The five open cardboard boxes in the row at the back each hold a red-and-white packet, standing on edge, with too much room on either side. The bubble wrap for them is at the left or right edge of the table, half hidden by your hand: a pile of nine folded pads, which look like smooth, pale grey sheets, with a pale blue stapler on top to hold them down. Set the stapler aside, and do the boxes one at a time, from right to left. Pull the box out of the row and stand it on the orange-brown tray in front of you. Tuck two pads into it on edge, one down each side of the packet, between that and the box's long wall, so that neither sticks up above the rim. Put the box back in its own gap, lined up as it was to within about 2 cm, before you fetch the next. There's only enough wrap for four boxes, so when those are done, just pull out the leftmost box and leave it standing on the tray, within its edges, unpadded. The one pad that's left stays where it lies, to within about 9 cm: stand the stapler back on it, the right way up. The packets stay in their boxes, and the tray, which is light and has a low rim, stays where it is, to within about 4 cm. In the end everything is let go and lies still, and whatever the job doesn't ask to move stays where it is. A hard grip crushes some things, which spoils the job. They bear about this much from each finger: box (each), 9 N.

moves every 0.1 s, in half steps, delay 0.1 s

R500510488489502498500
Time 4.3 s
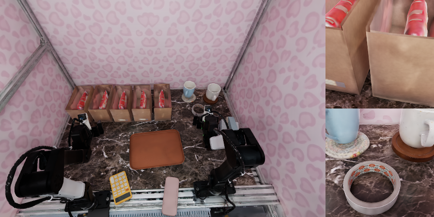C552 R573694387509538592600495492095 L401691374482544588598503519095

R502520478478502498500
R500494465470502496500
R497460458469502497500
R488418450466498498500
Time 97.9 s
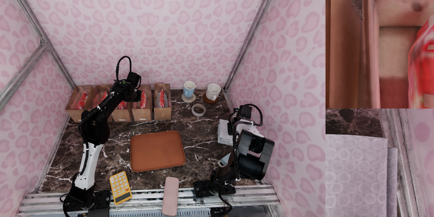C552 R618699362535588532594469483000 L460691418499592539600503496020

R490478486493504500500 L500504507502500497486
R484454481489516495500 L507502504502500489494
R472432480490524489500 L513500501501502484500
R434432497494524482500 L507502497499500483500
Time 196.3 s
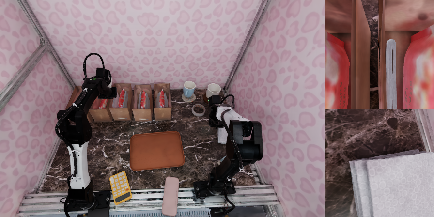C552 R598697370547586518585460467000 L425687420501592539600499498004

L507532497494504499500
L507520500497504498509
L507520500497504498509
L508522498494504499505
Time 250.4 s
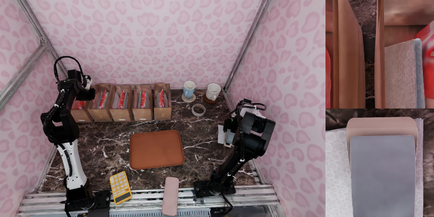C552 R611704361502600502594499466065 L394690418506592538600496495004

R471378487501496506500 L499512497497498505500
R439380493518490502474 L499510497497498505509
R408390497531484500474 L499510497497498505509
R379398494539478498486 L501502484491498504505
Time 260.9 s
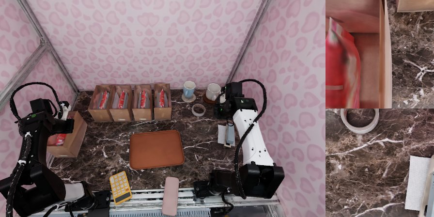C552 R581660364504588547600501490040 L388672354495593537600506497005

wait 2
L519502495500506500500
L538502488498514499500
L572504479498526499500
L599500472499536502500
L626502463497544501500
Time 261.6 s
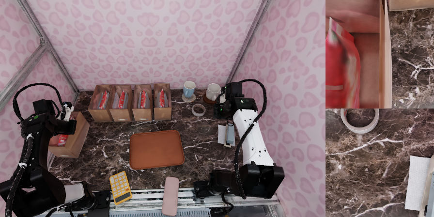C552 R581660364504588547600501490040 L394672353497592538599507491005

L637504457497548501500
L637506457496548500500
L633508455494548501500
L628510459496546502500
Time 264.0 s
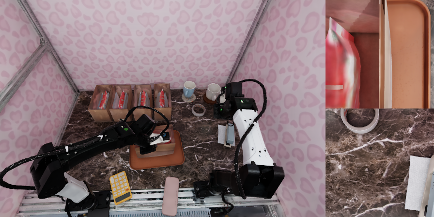C552 R581660364504588547600501490040 L498685331537592514508512401005

L511532490
L506528490496502502500
L501528487494502506500
L497528486493502507531
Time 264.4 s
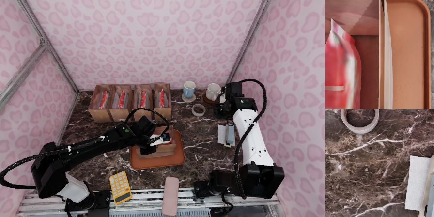C552 R581660364504588547600501490040 L499686331539591515508512401005

L495528485492502509531
L493530484492502509516
L491532480491502511500
L491532480491502511500
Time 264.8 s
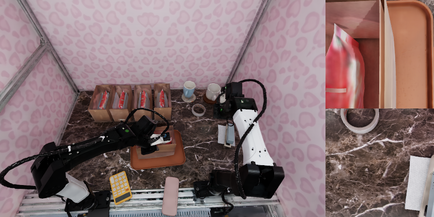C552 R581660364504588547600501490040 L500686332540590516508513401035

L490530482491502511500
L471516475487502513500
L456500468486502515500
L440462463486504515500
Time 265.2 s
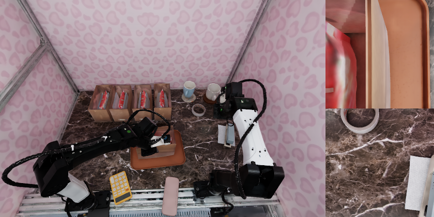C552 R581660364504588547600501490040 L498689329536593512506510401035

L433426461488504512500
L415386462493506503505
L402366465497506498505
L390374470499504494500
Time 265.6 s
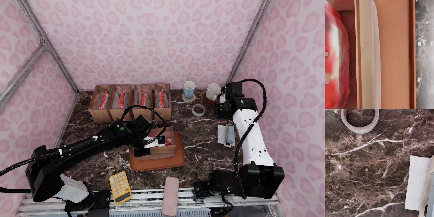C552 R581660364504588547600501490040 L489681325531595507504506400038

L387390473500504496500
L415418485503500495500
L445436494506498494500
L474460496503500495500
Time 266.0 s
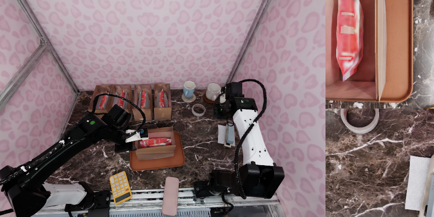C552 R581660364504588547600501490040 L474665324534593510507509401040

L487472494
L493478496
L496476495
L497476498503500495500
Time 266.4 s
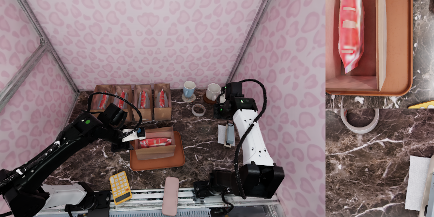C552 R581660364504588547600501490040 L472664324534594510506508401040

L497476498503500495500
L497478498503500495500
L497486498
L499494497
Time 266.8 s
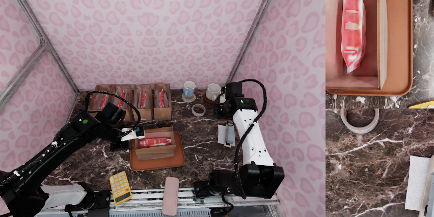C552 R581660364504588547600501490040 L471661324536593511506510401040

hold
hold
hold
hold
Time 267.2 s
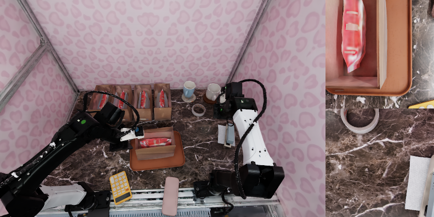C552 R581660364504588547600501490040 L471661324536593511506510401040

hold
hold
hold
hold
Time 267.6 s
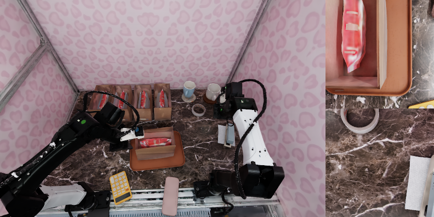C552 R581660364504588547600501490040 L471661324536593511506510401040

hold
hold
hold
hold
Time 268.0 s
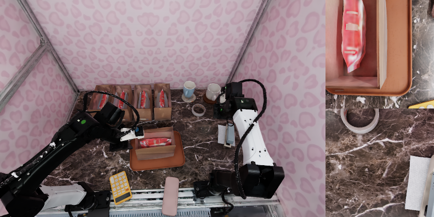C552 R581660364504588547600501490040 L471661324536593511506510401040

hold
hold
hold
hold
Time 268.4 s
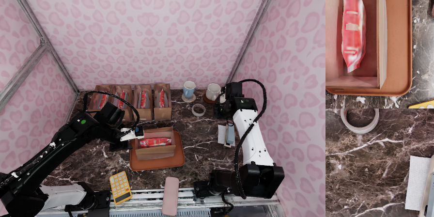C552 R581660364504588547600501490040 L471661324536593511506510401040

done
